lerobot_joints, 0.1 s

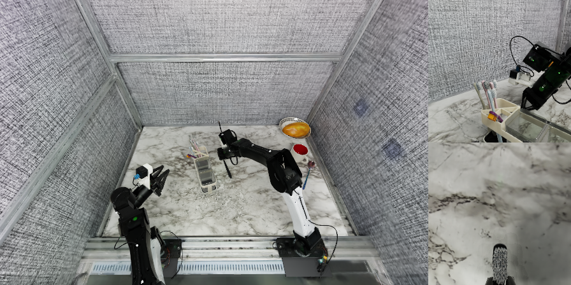R joints 34 132 103 -30 0 18, 468 13 35, 43 28 -86, 31 -94 -15, 6. L joints 29 29 13 20 62 -3, 239 266 248, 82 -57 4, -56 -82 -2, 29. Camera -127 57 853, 65 0 -76, -1 -100 -1
{"right_j1.pos": 34.5, "right_j2.pos": 132.4, "right_j3.pos": 102.9, "right_j4.pos": -29.8, "right_j5.pos": -0.2, "right_j6.pos": 18.0, "right_grip.pos": 7, "left_j1.pos": 29.2, "left_j2.pos": 28.9, "left_j3.pos": 13.2, "left_j4.pos": 19.8, "left_j5.pos": 62.5, "left_j6.pos": -2.7, "left_grip.pos": 32}

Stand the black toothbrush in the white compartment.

{"right_j1.pos": 34.0, "right_j2.pos": 125.6, "right_j3.pos": 98.1, "right_j4.pos": -18.0, "right_j5.pos": -5.0, "right_j6.pos": 15.3, "right_grip.pos": 0, "left_j1.pos": 29.2, "left_j2.pos": 28.9, "left_j3.pos": 13.2, "left_j4.pos": 19.8, "left_j5.pos": 62.5, "left_j6.pos": -2.7, "left_grip.pos": 33}
